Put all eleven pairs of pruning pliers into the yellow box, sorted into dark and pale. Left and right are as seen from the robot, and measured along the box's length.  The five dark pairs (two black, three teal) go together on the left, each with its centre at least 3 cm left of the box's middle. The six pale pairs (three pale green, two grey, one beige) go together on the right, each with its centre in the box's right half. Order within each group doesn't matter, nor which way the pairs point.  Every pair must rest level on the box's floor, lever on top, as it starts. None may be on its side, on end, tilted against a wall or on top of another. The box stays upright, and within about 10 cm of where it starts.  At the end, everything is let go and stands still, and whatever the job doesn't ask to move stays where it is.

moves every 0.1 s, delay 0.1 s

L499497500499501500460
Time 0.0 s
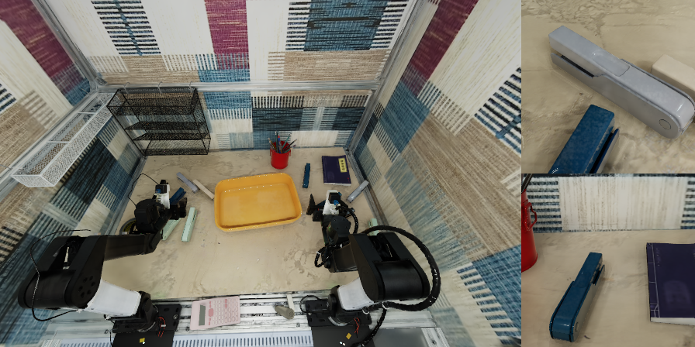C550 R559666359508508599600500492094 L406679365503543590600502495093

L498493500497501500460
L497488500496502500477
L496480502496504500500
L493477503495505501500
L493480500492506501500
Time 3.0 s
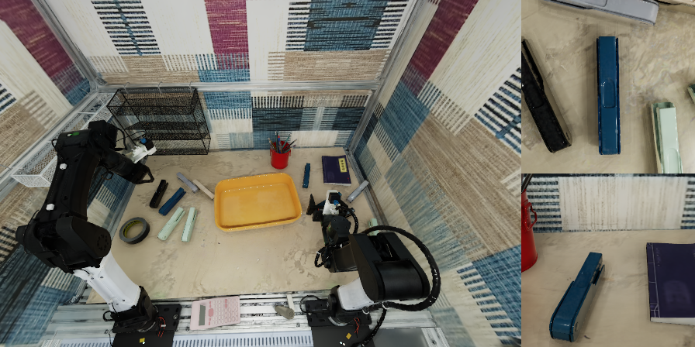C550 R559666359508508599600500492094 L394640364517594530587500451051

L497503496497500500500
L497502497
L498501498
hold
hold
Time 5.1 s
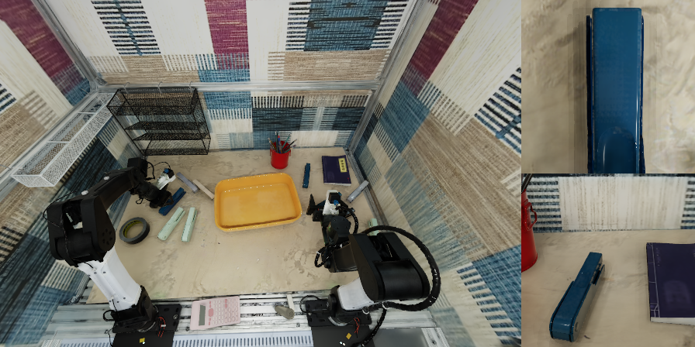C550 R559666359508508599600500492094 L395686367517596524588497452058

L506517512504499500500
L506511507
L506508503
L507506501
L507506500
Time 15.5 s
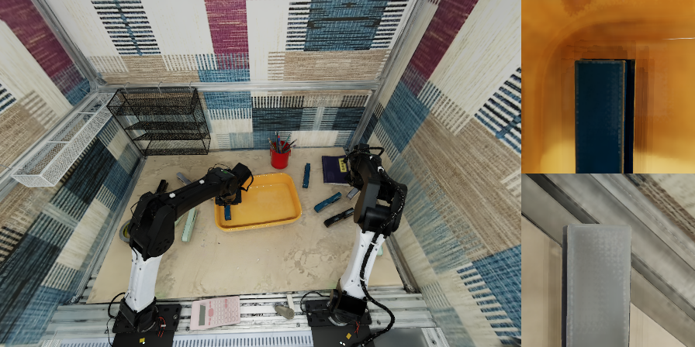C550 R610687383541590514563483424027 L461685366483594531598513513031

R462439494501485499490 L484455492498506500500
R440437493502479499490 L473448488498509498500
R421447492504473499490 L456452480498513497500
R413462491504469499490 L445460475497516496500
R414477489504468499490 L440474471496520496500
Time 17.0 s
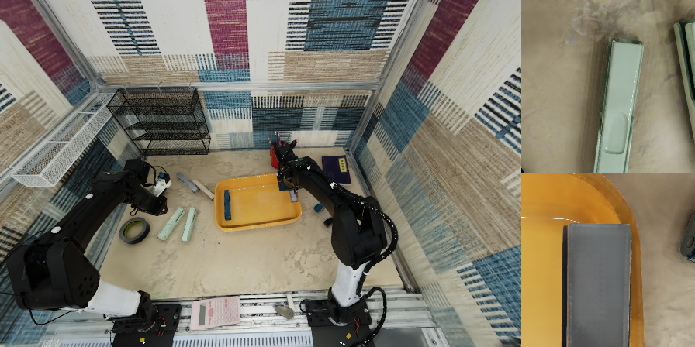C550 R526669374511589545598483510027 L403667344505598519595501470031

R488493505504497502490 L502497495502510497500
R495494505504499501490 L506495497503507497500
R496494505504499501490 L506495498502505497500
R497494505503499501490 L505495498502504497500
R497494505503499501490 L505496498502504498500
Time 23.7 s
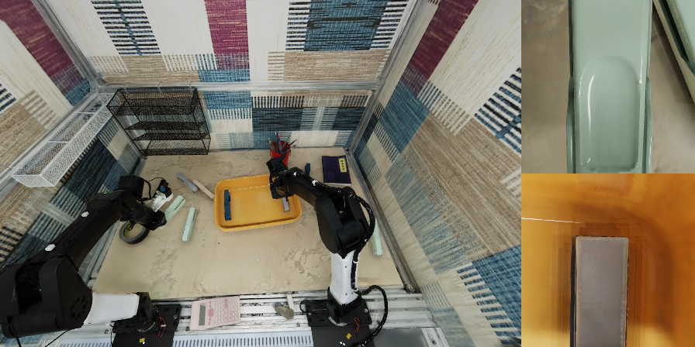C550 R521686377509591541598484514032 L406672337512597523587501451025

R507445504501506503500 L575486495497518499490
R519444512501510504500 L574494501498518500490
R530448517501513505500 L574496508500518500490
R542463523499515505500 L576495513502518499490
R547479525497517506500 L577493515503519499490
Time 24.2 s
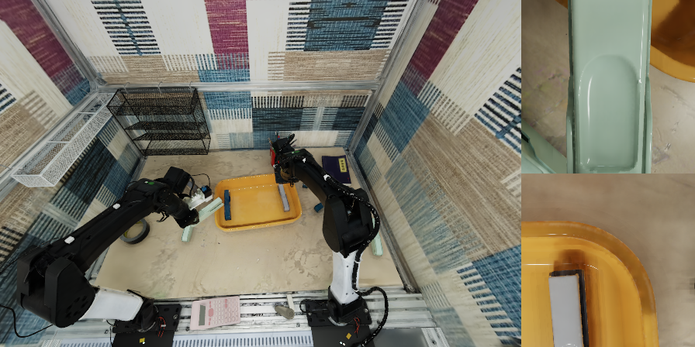C550 R527667384509589544599488503032 L440668335520597513565497424025

R547498527495516506500 L578492516504520498490
R545511527494515506500 L579492516504520498490
R538515524495512505500 L579494514503521498490
R531513522497509504500 L580496512502522498490
R522509517498506503500 L575500510501520498490
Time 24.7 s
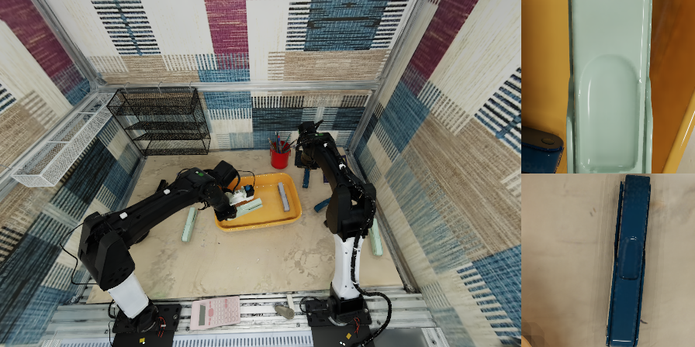C550 R548664397513590541598495480032 L474666340525596509538499407025

R515506514499504503500 L570504507500518499490
R506505508 L554505504499514500490
R501504504 L543505503499510500490
R498504502 L526504500499506500490
R498503502 L517502501499504500490
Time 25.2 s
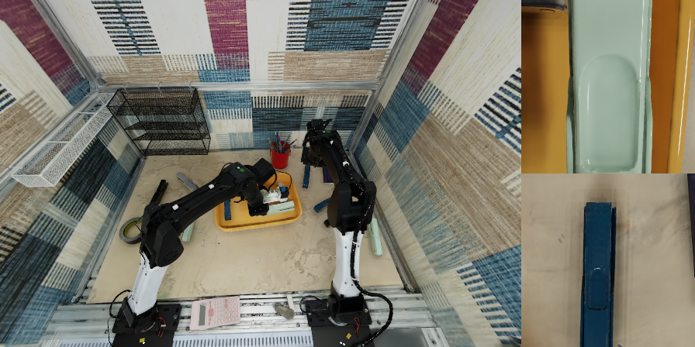C550 R554666400513591540597498475032 L501669343529596504517499401025

R498503502 L508501500
R498503502 L505500501
R498503502
R499502501
L503499501
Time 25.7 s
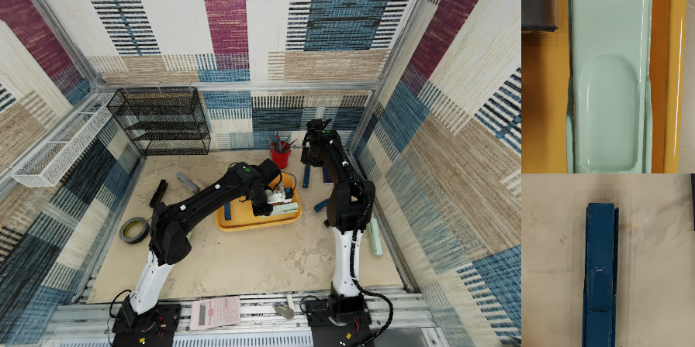C550 R553666401512591539597498475032 L504670343528596503515499401025

L503499501
L503499501
hold
hold
hold
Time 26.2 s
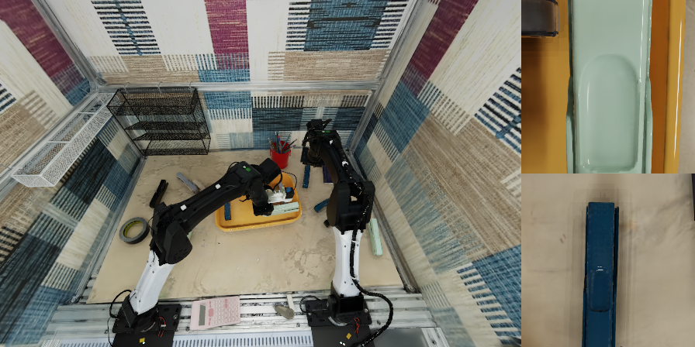C550 R553666401512591539597498475032 L504669343529596503514499401025

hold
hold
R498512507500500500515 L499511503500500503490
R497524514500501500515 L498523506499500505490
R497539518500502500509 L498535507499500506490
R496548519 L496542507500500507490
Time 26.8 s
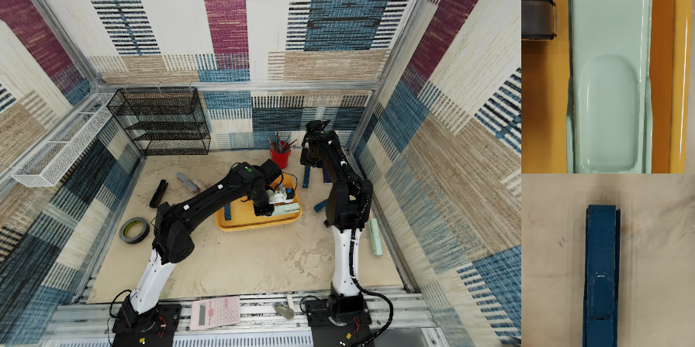C550 R553670403512592538597498474046 L505673344527596501514497401025

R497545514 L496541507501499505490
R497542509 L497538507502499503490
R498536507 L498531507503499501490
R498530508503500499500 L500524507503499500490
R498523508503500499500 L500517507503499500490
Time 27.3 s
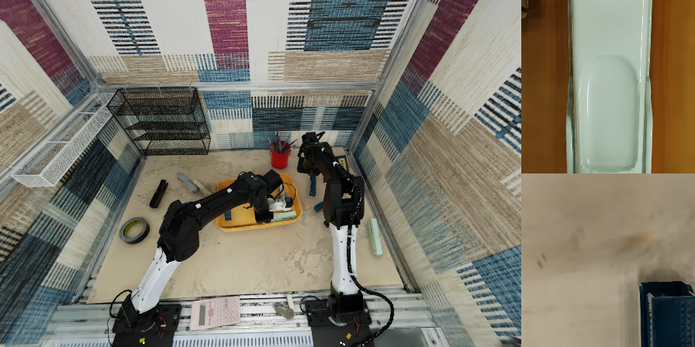C550 R553687405512592536596498473046 L504687344522598499514496401025

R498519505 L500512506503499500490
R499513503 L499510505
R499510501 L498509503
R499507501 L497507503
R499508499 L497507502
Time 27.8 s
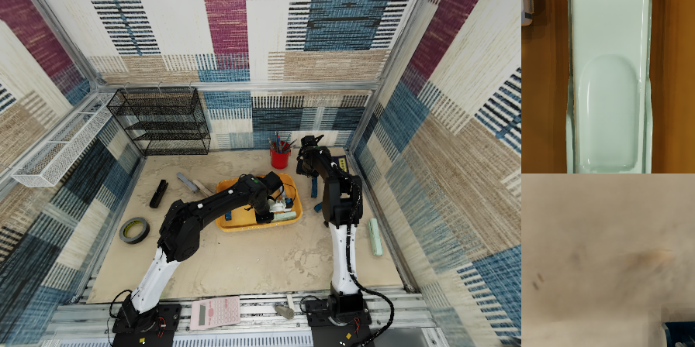C550 R553691407512591539596499473046 L504689345523597501514498401025

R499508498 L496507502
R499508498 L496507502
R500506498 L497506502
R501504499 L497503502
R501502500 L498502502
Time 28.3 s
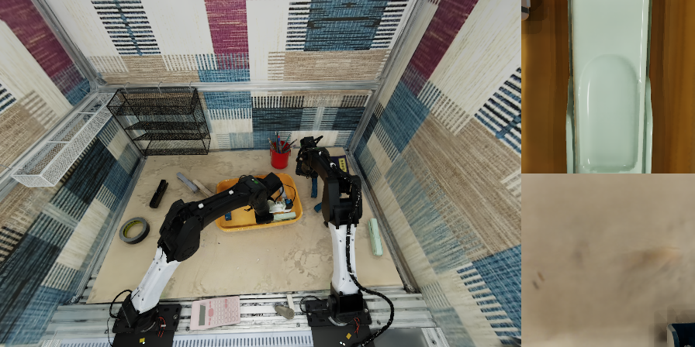C550 R552692407512592538596498473046 L504690345522598501514498401025

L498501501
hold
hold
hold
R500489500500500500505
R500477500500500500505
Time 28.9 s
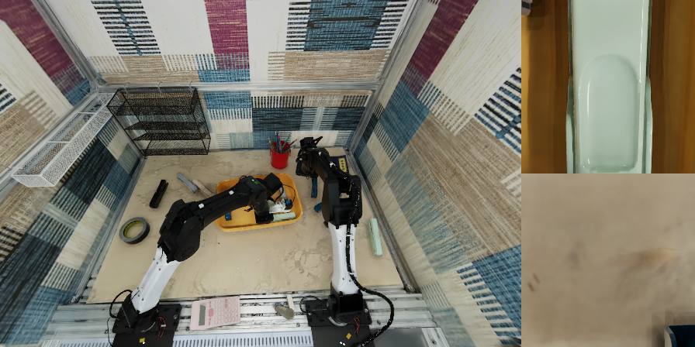C550 R552692407513591538596498473047 L504691345521598502514499401025

R503465492499499500500
R507455485498499501500
R513463470496497501500
R519464462496496502500
R519474463497496503500
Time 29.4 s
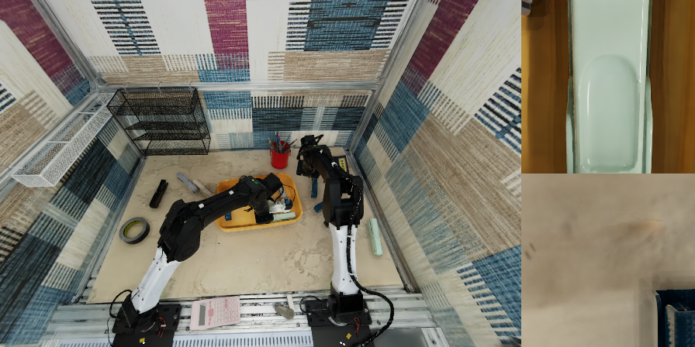C550 R553688402513593533596496474051 L504691345521598502514499401025

R518487470498496503500
R509501483499496503500
R502508493501496502500
R498504502504496502500
R498502506505497502500
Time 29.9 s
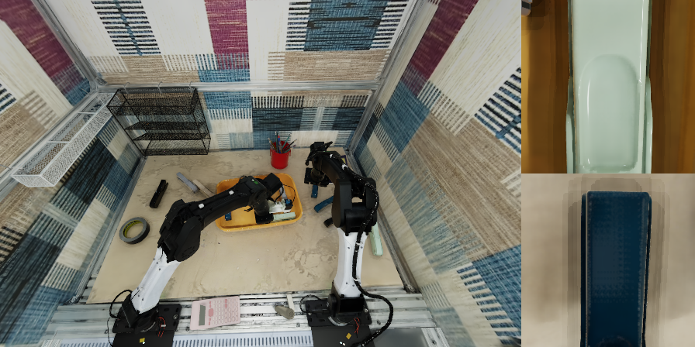C550 R560691391512596527597495475051 L504691345521598502514499401025

R498499506505497502500
R498498505504498502500
R498496504503498502500
R498494503503498502500
R499493502502498502500
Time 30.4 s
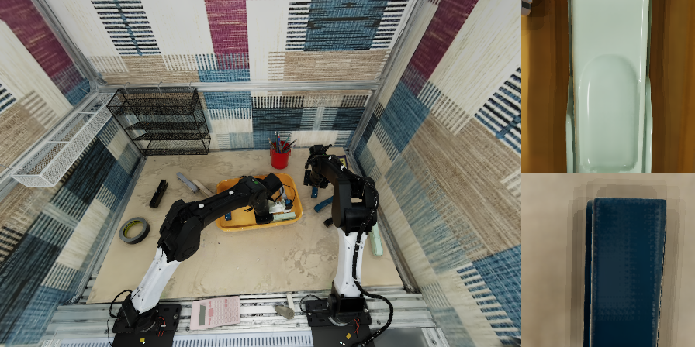C550 R559694392511595530597496476051 L504691345521598502514499401025

R499494501
R499492501
R499492501
R499493501
R500493501
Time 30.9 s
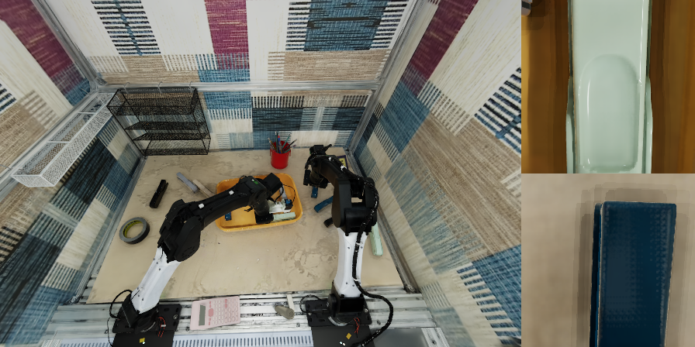C550 R559694392510595530597497477051 L504691345521598502514499401025

R500493500
R500493501
R500493501
R500493500
R500493500
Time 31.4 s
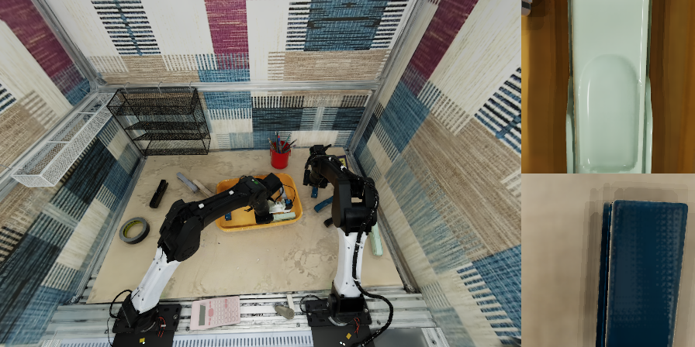C550 R558694392509595530598498478051 L504691345521598502514499401025

R501494500
R501497500
hold
R500502499
hold
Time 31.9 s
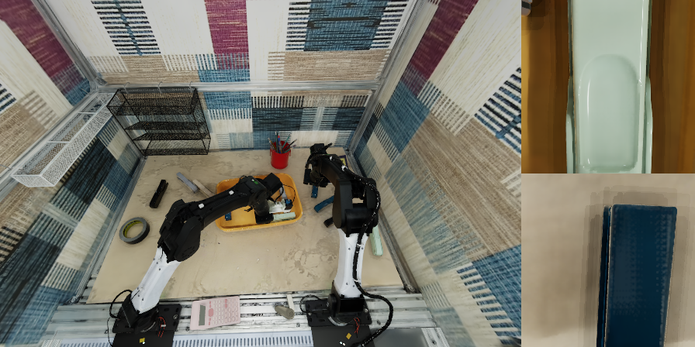C550 R558692392509594531598498478051 L504691345521598502514499401025

hold
hold
R500501500500500500460 L500499500500500499514
R500501500500500500460 L500500500500500499506
R500501500500500500468 L500500500500501499505
R500503500499500500476 L501498500
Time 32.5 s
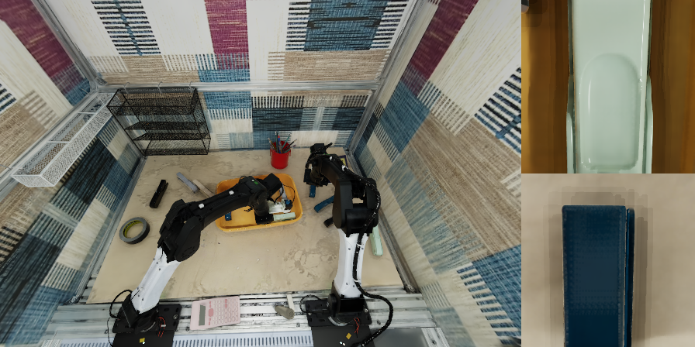C550 R558692392509594532598498478025 L503691345521598501514498401033

R500502500499500500476 L502497501
R500502500500500500476 L502497501
R500502501 L502497501
R500494501 L503494502
R500486501 L503491502
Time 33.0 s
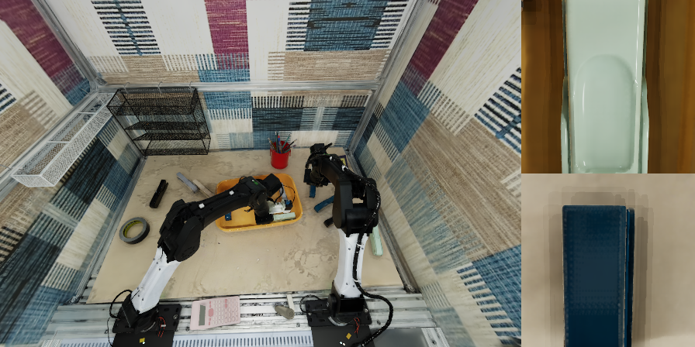C550 R558692392509595531598498478025 L504691345521598501514498401031

R500473501 L503483503
R500461502 L503474503
R494450499501499500490 L497465498500499501500
R488443495500498501490 L489461491
R474447487500497501490 L470457488498493503500
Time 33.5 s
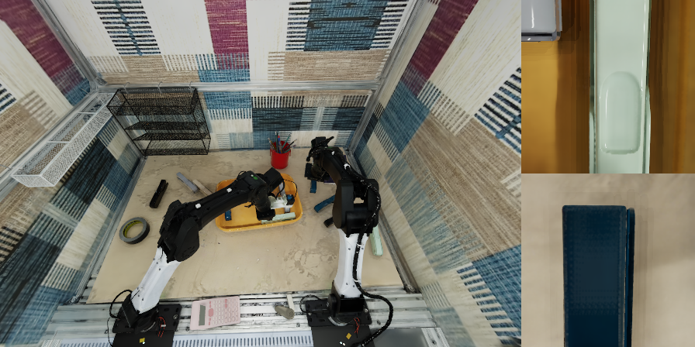C550 R558683394509594532598498478025 L505683346524597503514500401031

R461453482500495502490 L456450490498489502500
R448468477499494502490 L439454499499483501500
R443479477499494503490 L425466511499478502500
R444487479500495503490 L417485520498475503500
R446491480500496503490 L417498524498474503500
